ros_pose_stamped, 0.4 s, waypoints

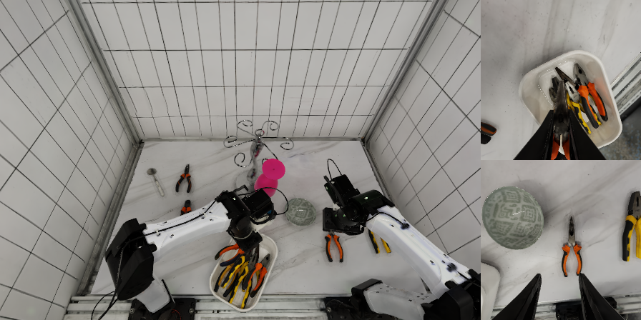R 221 -246 130, 25 -4 -97, -14 -99 1, 50. L 170 37 120, 3 -17 -98, -82 -57 8, 18. Camera -132 57 884, 65 0 -76, -1 -100 -1
right_pose: {position: {x: 0.2214, y: -0.2460, z: 0.1304}, orientation: {x: 0.989, y: -0.071, z: 0.130, w: 0.012}}
right_gripper: {position: 0.0496}
left_pose: {position: {x: 0.1703, y: 0.0365, z: 0.1195}, orientation: {x: 0.883, y: -0.461, z: 0.052, w: 0.070}}
left_gripper: {position: 0.0185}

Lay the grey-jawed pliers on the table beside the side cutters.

right_pose: {position: {x: 0.2212, y: -0.2463, z: 0.1303}, orientation: {x: 0.989, y: -0.071, z: 0.129, w: 0.013}}
right_gripper: {position: 0.0498}
left_pose: {position: {x: 0.2019, y: 0.0968, z: 0.1102}, orientation: {x: 0.953, y: -0.288, z: 0.085, w: 0.026}}
left_gripper: {position: 0.0000}
